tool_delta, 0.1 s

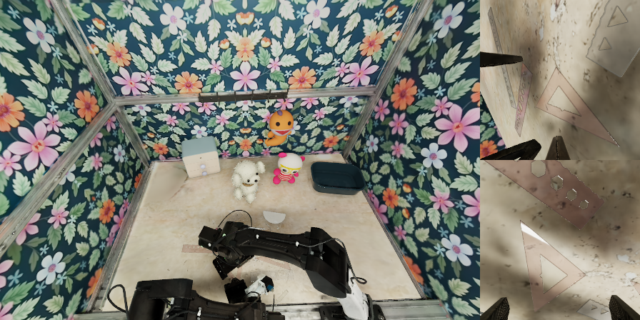R -41 773 208, 1 100 -1, 83 0 56, 84. L -41 780 156, -21 67 71, 28 74 -61, 0. Camera 824, -2 73 69, 100 3 0

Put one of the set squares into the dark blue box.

R500500500500500500499 L500503500499500500500
